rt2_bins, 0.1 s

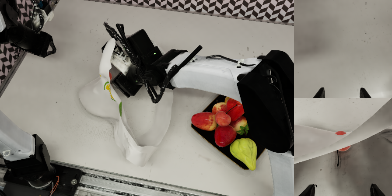R 308 153 81, 34 57 -75, 91 -40 11, 63. L 346 403 120, 48 -9 -87, -19 -98 0, 40. Camera -129 -12 690, 53 11 -84, 20 -98 -1

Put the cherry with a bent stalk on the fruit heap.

0 134 137 125 126 131 129 79 128 128 128 128 128 128 142
